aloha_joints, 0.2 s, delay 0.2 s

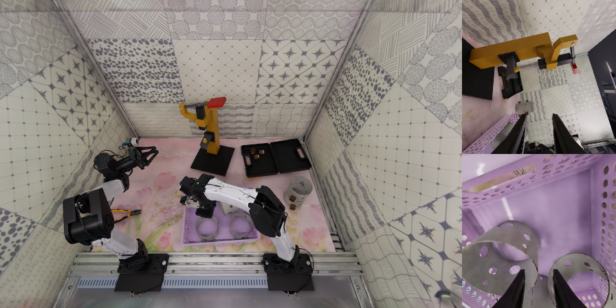R joints 62 117 98 -71 1 -16, 190 40 94, 0 1 -100, 98 -22 0, 34. L joints 20 94 49 57 76 -90, 399 284 280, 56 -82 7, -19 -5 98, 32. Camera -118 -60 895, 63 -1 -78, 0 -100 1
[0.357, 1.633, 0.855, 0.995, 1.330, -1.576, 0.35, 1.075, 2.034, 1.719, -1.234, 0.015, -0.287, 0.37]

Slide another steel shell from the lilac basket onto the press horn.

[0.357, 1.633, 0.855, 0.995, 1.330, -1.576, 0.35, 1.076, 2.051, 1.653, -1.175, 0.019, -0.309, 0.38]
